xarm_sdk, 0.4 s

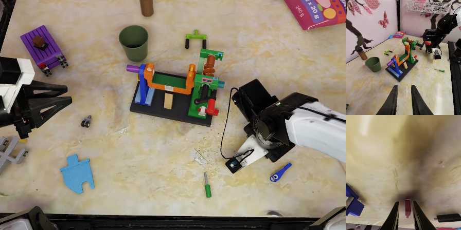R 231 -217 20, 16 -21 -96, 80 60 0, 25. L 250 230 233, 44 -85 -30, -88 -47 1, 24. Camera -2 12 712, 41 1 -91, 1 -100 -1
right.set_servo_cartesian([230.5, -216.5, 20.0, 179.9, 15.3, 126.8])
right.set_gripper_position(230)
left.set_servo_cartesian([249.7, 230.4, 233.0, 178.7, -72.8, -60.9])
left.set_gripper_position(218)

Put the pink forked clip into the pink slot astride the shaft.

right.set_servo_cartesian([231.2, -216.1, 19.1, 179.6, 15.3, 126.9])
right.set_gripper_position(197)
left.set_gripper_position(210)
